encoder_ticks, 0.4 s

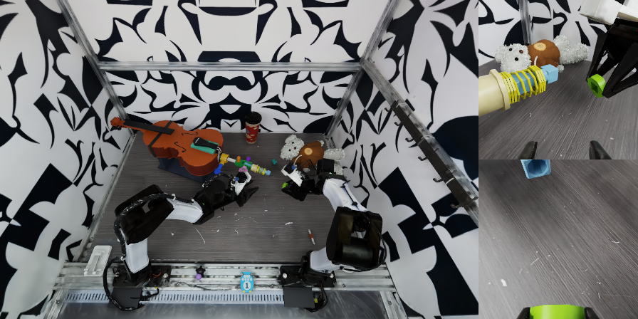R joints -11 84 53 -39 -42 -59, 319 -250 119, 38 61 -70, 83 -56 -4, 33. L joints -49 109 48 55 10 1, 308 -106 149, 50 -85 -14, -86 -51 0, 35. Camera -137 -39 897, 61 -1 -79, 0 -100 1
1923,3007,2647,1606,1568,1375,33,1485,3291,2590,2672,2156,2063,35

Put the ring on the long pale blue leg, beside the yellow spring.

1907,3085,2718,1566,1354,1230,0,1489,3295,2598,2684,2165,2070,35
